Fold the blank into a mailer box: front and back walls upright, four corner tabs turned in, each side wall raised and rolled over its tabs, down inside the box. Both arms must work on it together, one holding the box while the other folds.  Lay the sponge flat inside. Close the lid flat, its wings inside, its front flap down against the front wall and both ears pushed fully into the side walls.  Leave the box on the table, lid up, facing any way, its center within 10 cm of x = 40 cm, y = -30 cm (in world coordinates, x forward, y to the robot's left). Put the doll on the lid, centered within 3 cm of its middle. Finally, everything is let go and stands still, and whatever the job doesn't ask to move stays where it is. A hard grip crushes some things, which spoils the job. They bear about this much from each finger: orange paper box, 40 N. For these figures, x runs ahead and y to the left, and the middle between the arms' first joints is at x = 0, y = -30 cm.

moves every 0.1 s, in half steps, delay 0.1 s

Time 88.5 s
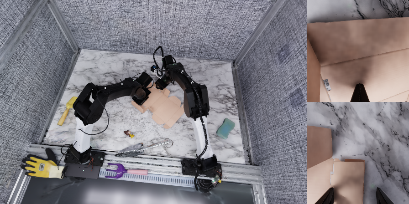C562 R508728403469593519563505578056 L485729376522595522566469569000

R508472512 L442586430466498532500
R509476514 L440586429466498532500
R509480514 L439586431466498532500
R504488512 L439586431466498532500
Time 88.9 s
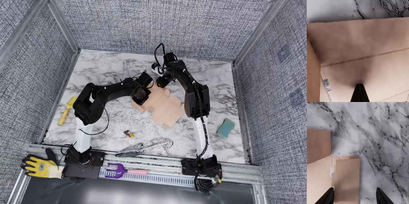C562 R510723405470593521564503577056 L485729376522595522566469569000

R494494504 L439586431466498532500
R467494491495494507500 L439586431466498532500
R450492485496490509500 L442586430466498532500
R446490483497490512500 L441586432466498532500
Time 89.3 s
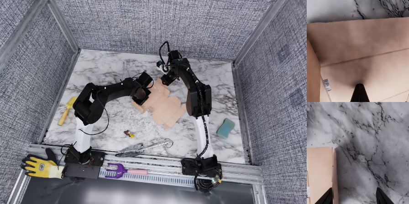C562 R518724409477594523568498574056 L485729376522595522566469569000

R445490483497490512500 L441586432466498532500
R445490483499490513500 L441586432466498532500
R443490482499490513500 L439586431466498532500
R448490484499490513500 L439586431466498532500
R456490487499492513500 L440586429466498532500
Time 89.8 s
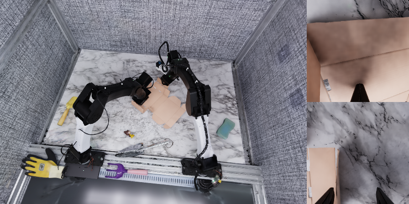C562 R516724408476595522566499575056 L485729376522595522566469569000

R473490492499496508500 L441586432466498532500
R492492499 L439586431466498532500
R501492503 L441586432466498532500
R505492504 L440586429466498532500
